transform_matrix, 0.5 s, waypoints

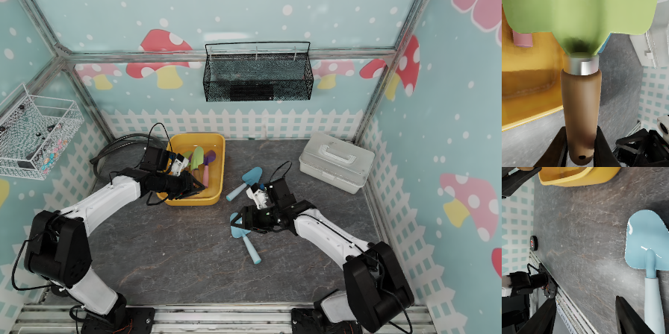R 250 -51 133, 11 77 -63, 20 -63 -75, 55. L 374 96 144, 28 -66 -69, 1 -72 69, 22. Camera -118 -86 887, 62 0 -78, 1 -100 0
right matrix: 0.974 0.200 0.106 0.250 0.046 -0.634 0.772 -0.051 0.222 -0.747 -0.626 0.133; gripper: 0.055
left matrix: 0.959 0.011 0.285 0.374 0.205 -0.721 -0.662 0.096 0.198 0.693 -0.693 0.144; gripper: 0.022

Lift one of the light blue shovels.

right matrix: 0.902 0.391 0.183 0.192 0.345 -0.907 0.241 -0.094 0.260 -0.154 -0.953 0.090; gripper: 0.056
left matrix: 0.980 0.028 0.197 0.417 0.056 -0.989 -0.139 0.165 0.191 0.147 -0.971 0.099; gripper: 0.000
